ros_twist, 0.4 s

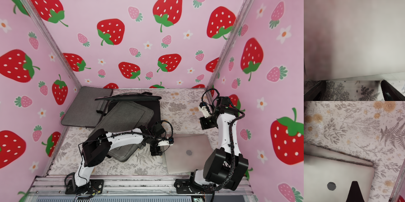R 296 -379 170, 32 17 -93, 26 -96 -8, 0. L 211 -126 18, -3 -40 -92, -100 0 3, 87. Camera -92 -88 879, 63 1 -78, 0 -100 -2

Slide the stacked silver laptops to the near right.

right_twist: {linear: {x: 0.000, y: 0.000, z: 0.000}, angular: {x: 0.00, y: 0.00, z: 0.00}}
right_gripper: {position: 0.000}
left_twist: {linear: {x: 0.001, y: -0.006, z: -0.001}, angular: {x: -0.01, y: 0.00, z: 0.00}}
left_gripper: {position: 0.088}
